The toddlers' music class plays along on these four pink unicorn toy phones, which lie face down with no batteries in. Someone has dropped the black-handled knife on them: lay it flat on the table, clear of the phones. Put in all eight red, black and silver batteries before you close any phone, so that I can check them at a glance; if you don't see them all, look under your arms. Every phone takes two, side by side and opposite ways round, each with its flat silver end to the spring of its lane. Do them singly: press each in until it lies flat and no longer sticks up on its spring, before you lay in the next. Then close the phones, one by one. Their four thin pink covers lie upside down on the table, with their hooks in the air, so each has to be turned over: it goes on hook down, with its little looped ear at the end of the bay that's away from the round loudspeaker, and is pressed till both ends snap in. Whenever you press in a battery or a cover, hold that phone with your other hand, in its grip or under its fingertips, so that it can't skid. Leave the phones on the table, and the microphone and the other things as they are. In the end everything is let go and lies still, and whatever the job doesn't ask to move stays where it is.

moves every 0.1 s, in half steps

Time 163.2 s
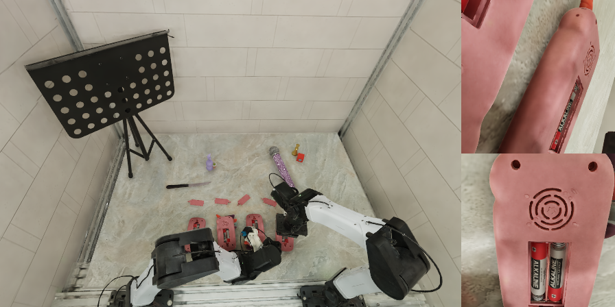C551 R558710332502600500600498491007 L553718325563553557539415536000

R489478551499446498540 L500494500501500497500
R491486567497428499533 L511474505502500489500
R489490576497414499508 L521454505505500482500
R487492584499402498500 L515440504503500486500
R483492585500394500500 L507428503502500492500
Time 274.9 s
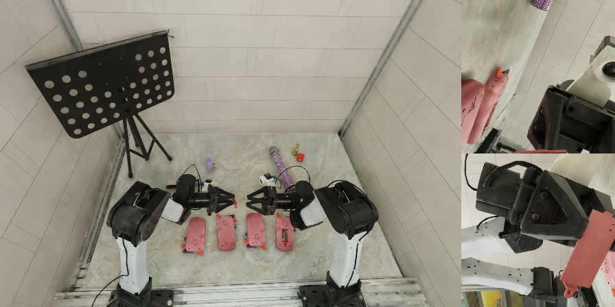C551 R523689353400504499504600498051 L511700360598516512511407535024

L517410483591540466490
L508412487566524476490
L503430493546514483504
L501446497534508489500
L500456500528504491500
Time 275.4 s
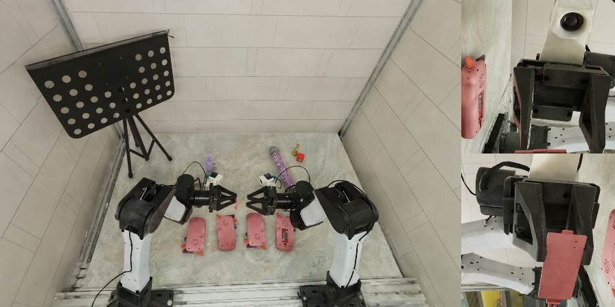C551 R523689353400504499504600498051 L513694358600504502504401511024

L501460502524504493490
L502462503522502492490
L501470504515500494504
L499476503511500495500
L500484500506500498500
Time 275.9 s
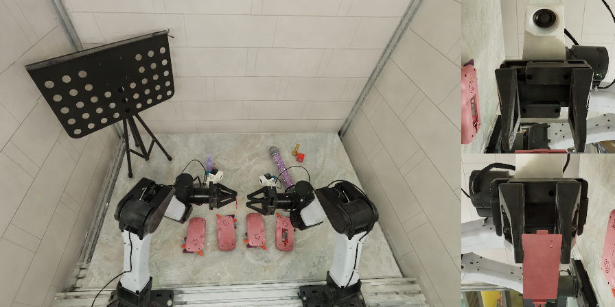C551 R523689353400504499504600498051 L513690359600501501501400502024

L500490500
hold
L500504500
L500510500
L500510500
